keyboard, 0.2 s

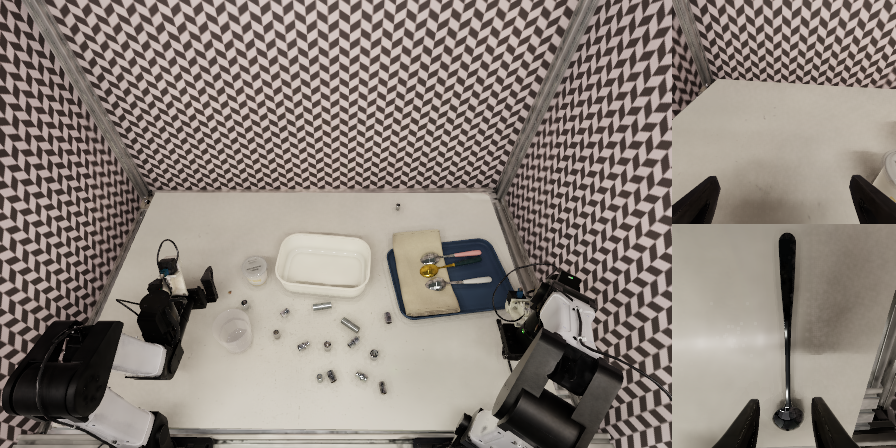R 386 822 298, 1 100 1, 100 -1 -5, 36. L -369 774 484, -6 21 98, 100 -3 7, 90. Camera 877, -1 77 64, 100 1 0

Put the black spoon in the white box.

R> r1 x1
